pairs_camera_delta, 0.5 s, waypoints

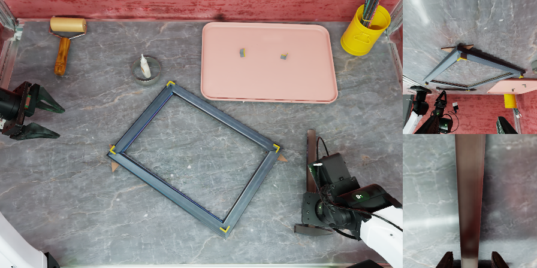R 263 180 800, 2 25 97, 99 12 -5, 32. L -318 -26 754, 65 31 69, 0 -91 41, 54. Camera 836, 1 -40 -92

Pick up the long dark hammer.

R: position x=-2 y=+3 z=+20 rotation rx=+0.6 ry=-0.4 rz=+0.0 | L: position x=+0 y=+0 z=+0 rotation rx=-0.1 ry=+0.0 rz=+0.0 grip=+1
